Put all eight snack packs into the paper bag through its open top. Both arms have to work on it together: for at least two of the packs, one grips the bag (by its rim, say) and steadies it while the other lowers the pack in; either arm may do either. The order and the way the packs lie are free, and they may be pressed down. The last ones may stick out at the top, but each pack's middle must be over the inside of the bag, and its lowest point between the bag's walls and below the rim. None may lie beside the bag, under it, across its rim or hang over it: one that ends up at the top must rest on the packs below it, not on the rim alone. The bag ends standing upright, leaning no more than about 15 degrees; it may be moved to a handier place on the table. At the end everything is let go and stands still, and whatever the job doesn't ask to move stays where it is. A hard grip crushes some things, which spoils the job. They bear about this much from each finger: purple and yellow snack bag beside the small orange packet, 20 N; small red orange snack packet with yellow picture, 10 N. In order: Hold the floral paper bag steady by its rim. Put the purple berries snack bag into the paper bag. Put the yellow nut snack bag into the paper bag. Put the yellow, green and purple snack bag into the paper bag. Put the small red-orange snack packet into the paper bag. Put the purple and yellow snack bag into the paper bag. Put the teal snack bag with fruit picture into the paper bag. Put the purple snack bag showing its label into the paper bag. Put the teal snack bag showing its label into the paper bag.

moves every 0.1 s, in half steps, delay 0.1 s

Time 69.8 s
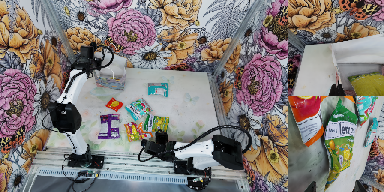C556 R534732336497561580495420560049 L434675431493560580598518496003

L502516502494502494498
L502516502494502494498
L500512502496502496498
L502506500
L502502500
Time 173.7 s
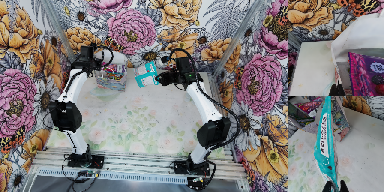C556 R526669396433557547571531563012 L434678431495563578599515494003

R489452489530498468500
R491448489534498464500
R498464494528502468500
R491454489530500468500
R491448487534500466500
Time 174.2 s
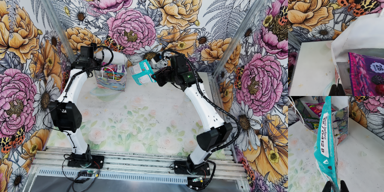C556 R520659390438558553569508572012 L434678431495563578599515494003

R496458494528502470500
R491456493530500468500 L519490481509500507498
R496458494530502466500 L538478461515500515498
R496462498528504468500 L541472453519500519498
R488462499530502468500 L554468444522500523498
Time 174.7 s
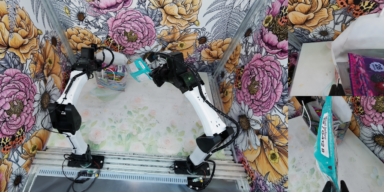C556 R516647383442555560564484575012 L436676429493560580598518495003

R486470501530504464500 L554470440524500524498
R488478507526504466500 L546474445521498521498
R477500524522506468500 L547478447521498521498
R469526542518508469500 L545480447519498521498
R462556559512510473500 L542482445519498519498
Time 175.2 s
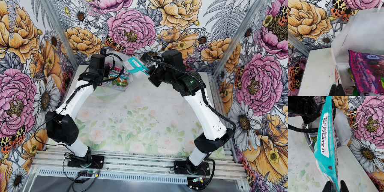C556 R511636378445550567556463574012 L446672419486547587595532497003

R460568569509510479500 L541484447519498517498
R461572581515510481500 L535486452517498515498
R458570587521508481500 L531488454517498515498
R457558581523506484500 L524490462515498511498
R459550577525506486500 L512490473511498507498
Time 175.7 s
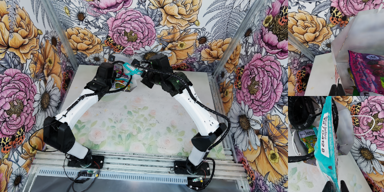C556 R505648384451554568550453573012 L455670411482536592591543501003

R465540570527506488500 L503492482506498504498
R468534568525508488500 L499492486
R474528560521508491500 L499492486
R476528556519510491500 L499492486
R481530549517510491500 L499492486
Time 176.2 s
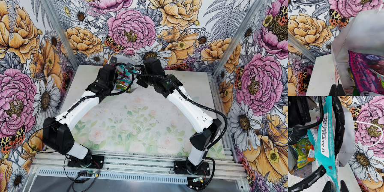C556 R500655391452550572545444569012 L456670410482534592590544501003

R481532547516510493500 L497492488
R483534547514510493500 L497492490
R485534545514512493500 L496494494
R485532545514512493500 L496494498
R485532543512510493500 L496494500
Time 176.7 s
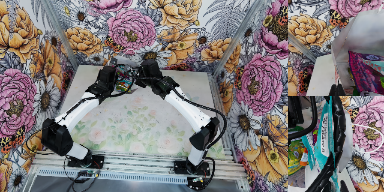C556 R498657394453547575544439566012 L456670409482533593589545501003

R487528539510510493500 L496494500
R490526537508510493500 L498494500
R492524533508510495500 L496494500
R492524531506510496500 L496494500
R494526530504512496500 L498494500
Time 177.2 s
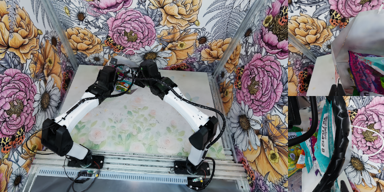C556 R497658395453545576543436564012 L456670409482533593589545501003

R494522528504512496500 L498494500
R496520524504510496500 L498494500
R499510516504506498500 L498494500
R503498508 L498494500
R502494502 L498494500
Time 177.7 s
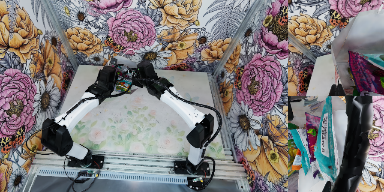C556 R496662399457545578544435562012 L456670409482533593589545501003

L498494500
L498494500
L498494500
R502498496 L498494500
R502496498 L498494500
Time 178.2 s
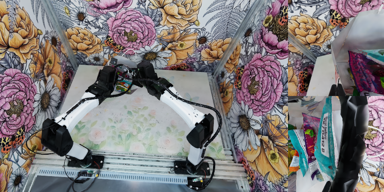C556 R496662399458544579544434560012 L456670408482533593589545501003

R502496498 L498494500
R502496498 L498494502
R502496498 L498494502
R502496498 L498494502
R502496498 L500496502
R502496498 L500496502
R504496498 L500496502
R504496498 L500494502
R502496498 L502496500
R502496498 L502496500
R502496498 L502496502
R499502508 L500496502
R495506516 L500496502
R490512525 L502496500
R486516531 L502496500
R486516531 L502496502
R486516529 L500496502
R485514523498500500520 L500496502
R487510519500500500520 L502496500
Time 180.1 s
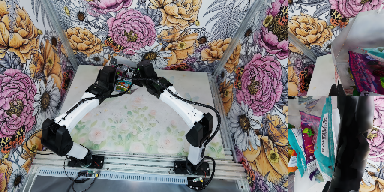C556 R496662401458544579544434560016 L456670408481533592589545502003

R487512517500500500512 L502496500
R489526517 L502496500
R491532513494500496500 L500496502
R495532510494500494500 L500496502
R513502485496500496500 L500496502
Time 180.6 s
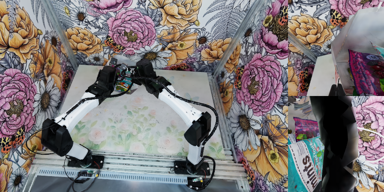C556 R494662403457542580545433559031 L456670408481533592589545502003

R529470460 L500496500
R533458452 L502496500
R550456435 L502496500
R559464422 L500496500
R561484422 L500496502
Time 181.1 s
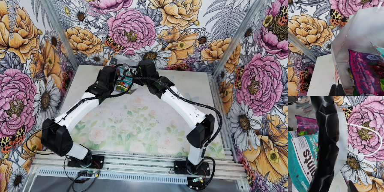C556 R498658399458543580545433559031 L456670408481533592589545502003

R561496424 L483500519495500492498
R563506424 L466502538487500487498
R563514426 L457506551483500481498
R543506447 L450514567480500475498
R524502468 L459524571478502469498
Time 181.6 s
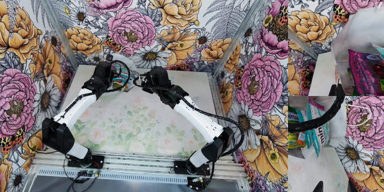C556 R509657385458543580545434560031 L449669413480539590590544501003

R509508483 L478526562480506469498
R505516488 L484532559480508465498
R505514488 L482540559478510463498
R505514488 L486540555480510465498
R507508487 L484546555478510465498
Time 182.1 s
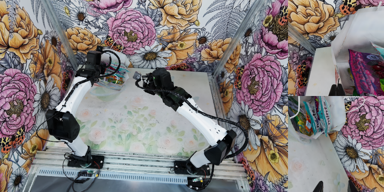C556 R511657384458543580545434560031 L438671424482552584594533499003

R507500491 L483552553476508466498
R506496494 L487556549476510466498
R504496496 L491558545476508466498
L498560534476510468498
R500504500 L504560528476510468498
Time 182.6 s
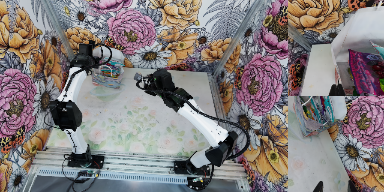C556 R512657383458543580545434560031 L429675434487561578597522499003

R498504500 L509560521478510469498
L517556511480510473498
L521554509482510473498
L523554509482510475498
L521558511480510473498
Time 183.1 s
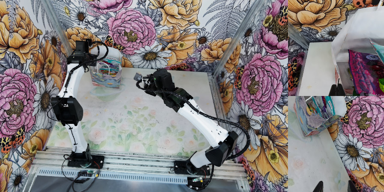C556 R512657382458544580545434560031 L425677438490565575598517498003

L521558511480510473498
L519560509480510473498
L518560507480510473498
L522558505482510475498
L526556502482510475498
